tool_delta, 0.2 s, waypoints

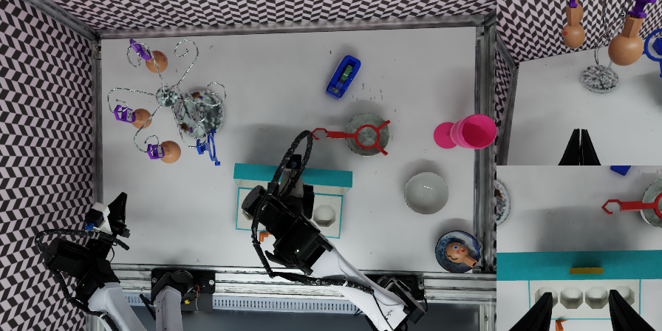R 15 853 -67, 2 91 41, 100 1 -7, 53. L -411 880 -104, 32 35 88, 94 0 -34, 0. Camera 1071, -10 99 -2, 100 10 0

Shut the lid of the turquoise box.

R500504501496499500501 L500500500500499499500
